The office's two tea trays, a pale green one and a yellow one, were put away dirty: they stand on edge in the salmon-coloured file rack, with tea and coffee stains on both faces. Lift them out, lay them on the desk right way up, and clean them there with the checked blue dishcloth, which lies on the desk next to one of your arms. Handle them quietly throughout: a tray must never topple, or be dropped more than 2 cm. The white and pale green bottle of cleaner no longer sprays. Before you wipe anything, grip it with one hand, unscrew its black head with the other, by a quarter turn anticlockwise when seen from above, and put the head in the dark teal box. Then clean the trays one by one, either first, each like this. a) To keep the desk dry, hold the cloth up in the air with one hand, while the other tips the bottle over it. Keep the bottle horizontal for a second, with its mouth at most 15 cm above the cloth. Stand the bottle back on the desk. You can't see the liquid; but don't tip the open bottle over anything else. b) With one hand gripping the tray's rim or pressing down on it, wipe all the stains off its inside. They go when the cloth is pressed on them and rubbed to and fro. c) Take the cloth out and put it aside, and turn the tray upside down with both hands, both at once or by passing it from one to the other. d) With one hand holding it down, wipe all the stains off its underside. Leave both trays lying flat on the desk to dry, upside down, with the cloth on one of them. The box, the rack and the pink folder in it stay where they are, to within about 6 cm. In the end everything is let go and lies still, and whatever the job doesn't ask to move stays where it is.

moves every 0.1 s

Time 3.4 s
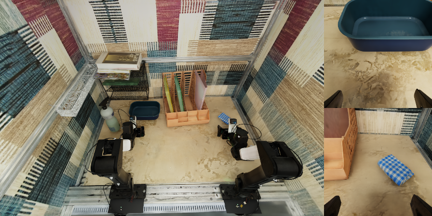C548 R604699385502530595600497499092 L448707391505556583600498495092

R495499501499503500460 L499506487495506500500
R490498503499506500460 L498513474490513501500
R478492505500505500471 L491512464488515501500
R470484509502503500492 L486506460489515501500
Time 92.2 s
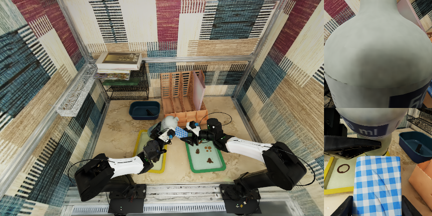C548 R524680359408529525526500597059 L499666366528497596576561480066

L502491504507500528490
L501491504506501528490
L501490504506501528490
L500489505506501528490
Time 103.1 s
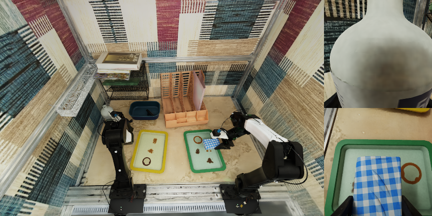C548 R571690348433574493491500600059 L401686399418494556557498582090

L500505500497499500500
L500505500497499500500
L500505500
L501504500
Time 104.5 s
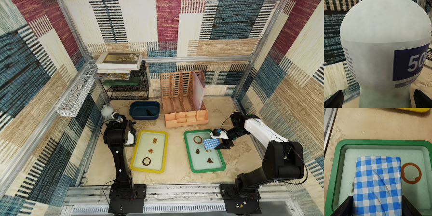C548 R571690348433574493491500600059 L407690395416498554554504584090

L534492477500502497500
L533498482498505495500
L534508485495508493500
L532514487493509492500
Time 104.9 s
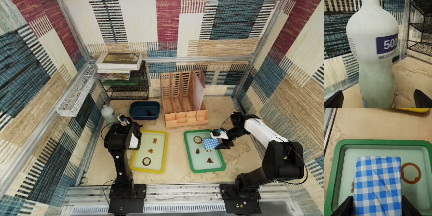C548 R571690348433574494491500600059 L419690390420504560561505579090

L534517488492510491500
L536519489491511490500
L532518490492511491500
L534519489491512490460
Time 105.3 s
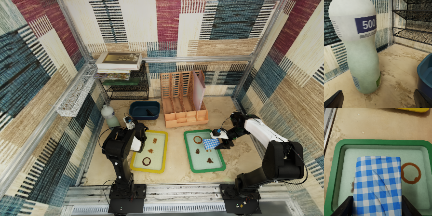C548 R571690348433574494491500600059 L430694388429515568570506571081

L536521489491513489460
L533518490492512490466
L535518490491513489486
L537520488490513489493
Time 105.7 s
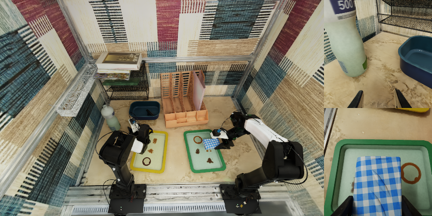C548 R571690348433574494491500600059 L441698387440527575579506561039

L533517489491512490500
L535517488490512489500
L536517488488512489500
L532512490490510490500
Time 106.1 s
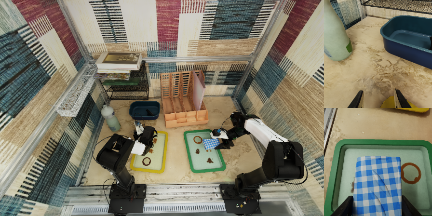C548 R571690348433574494491500600059 L450703384451538578586505551038

L536508490489510488500
L538507488487510487500
L531505489489508489500
L533502487488508488500
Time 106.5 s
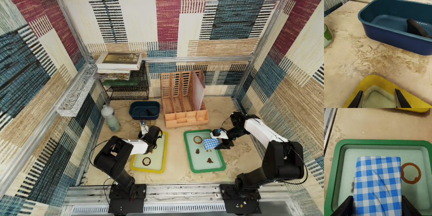C548 R571690348433574494491500600059 L463706381465553578592502540038

L535502485485508488500
L530499487488507489500
L533494488488507488500
L534494486486507488500
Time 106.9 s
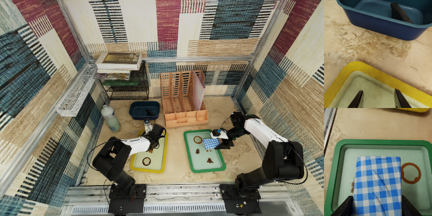C548 R571690348433574494491500600059 L472706379476563574594498533038

L531494488488506489500
L535491488488507488500
L536493485485507488500
L531493486487506489500
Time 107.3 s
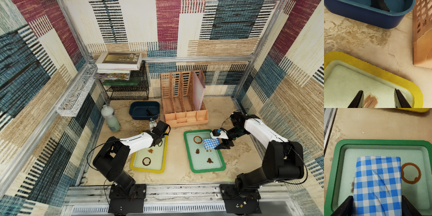C548 R571690348433574494491500600059 L484702378491574567596490525038

L535493486486507488500
L536498484483508489500
L530500485485507491500
L535498484484508490500
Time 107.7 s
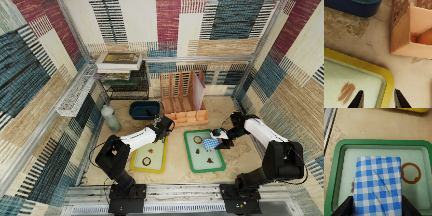C548 R571690348433574494491500600059 L495699376504582558596482519038

L537498481483509489500
L531499484486507491500
L534499482485508489500
L536500479482509489500
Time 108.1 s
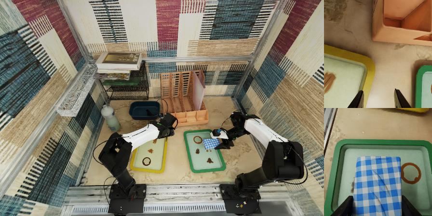C548 R571690348433574494491500600059 L505698373516587546596475514038

L542501476480510487500
L545502473479511486500
L540508466478512486500
L537512463477512487500
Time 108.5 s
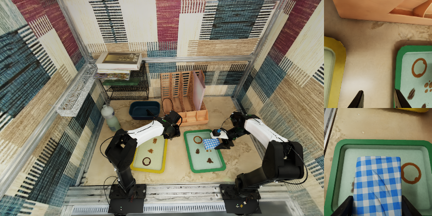C548 R571690348433574494491500600059 L517699367532591528593464509038

L533514462477511488500
L530511465479510489500
L526508469482508490500
L518503478487506493500
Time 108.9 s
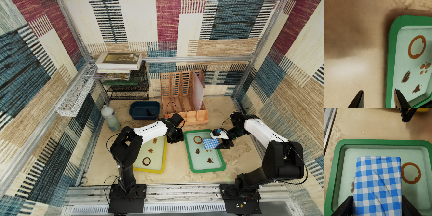C548 R571690348433574494491500600059 L525704359541591508591458507038

L516501481489505494500
L514501484491504494500
L513502484491504495500
L512503485491503496500
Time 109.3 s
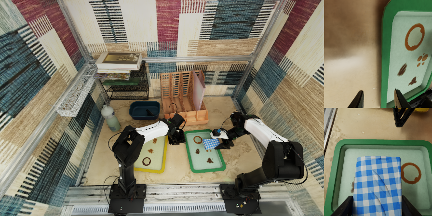C548 R571690348433574494491500600059 L528705355545589500589455507038

L511503486492503496500
L511502487493503496500
L511500488493503496500
L511501488493503496500
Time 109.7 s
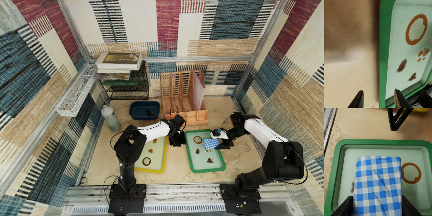C548 R571690348433574494491500600059 L530706353547588494588453507038

L510500491494502497500
L507499492496501497500
L506497494497501498500
L505497495497500498500
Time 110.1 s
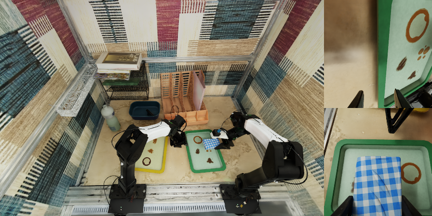C548 R571690348433574494491500600059 L530707352548587491588452507038

L505497495
L505497495
L504498496
L503498498
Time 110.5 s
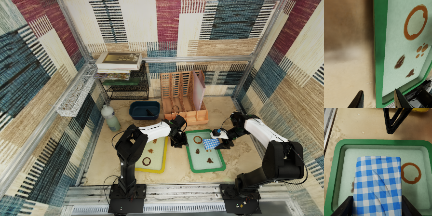C548 R571690348433574494491500600059 L532706351549586490587451508038

hold
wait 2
L498502499
L499502500
L499502500
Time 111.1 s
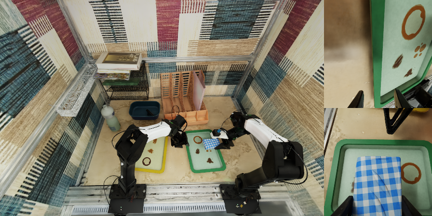C548 R571690348433574494491500600059 L532706351550586490587451508038

L499502499
L499501500
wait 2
R497507513500498499490 L504506500501500500495
R494513525500496499490 L509511501502500499495
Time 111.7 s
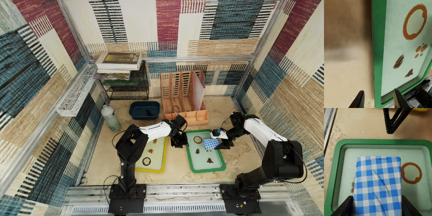C548 R571692349433574492490503600059 L532707351550586489587451508035

R493513529501496499490 L510512501
R489512536505495499490 L511516501
R485511538507494499490 L510519500
R483513541507494500490 L509522499501499500500
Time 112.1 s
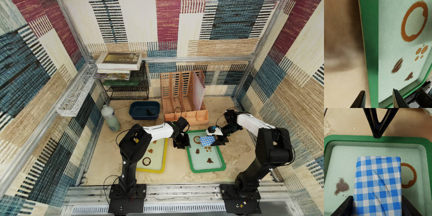C548 R568698358433574488486504599059 L536710350551585489586450507034

R486510533506496500490 L506520498
R486507529505500500490 L503516499
R485503525504503500490 L502512501
R484502525503504500490 L502510501502499501500
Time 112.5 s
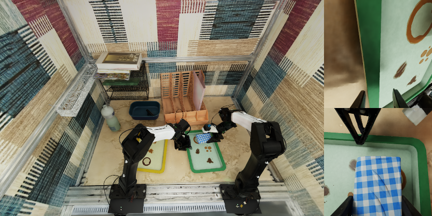C548 R565702364434574488484502599059 L538714349551585489586450508034

R485502523503505500490 L501511500
R487501522502505500490 L500511500
R489499519503504501490 L500510500
R490499518502503501490 L499509501
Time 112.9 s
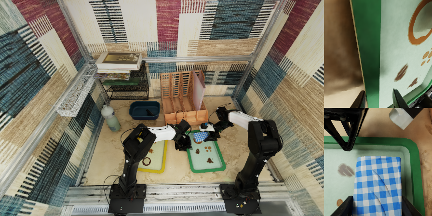C548 R562704368434574491489502599059 L539715349551585489586450508034

R490499516502503501490 L499509500
R489498516502503501490 L499509500
R490497514503502501490 L498509499
R491495512503501501490 L498509500
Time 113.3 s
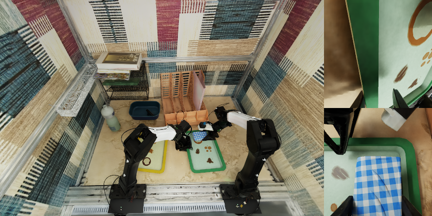C548 R561706370433574492491503600059 L539716349551585489586450508034

R493495511503501501490 L497508500
R494495509 L497508500
R494495508 L497507500
R494495508 L497507500
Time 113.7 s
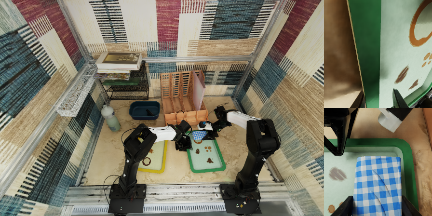C548 R560705371433574493492502600059 L539716349551586489586450508034

R495495507 L497506500
R497497505 L498504500500500501466
R498499502 L500502500500500501466
L500500500500501500486
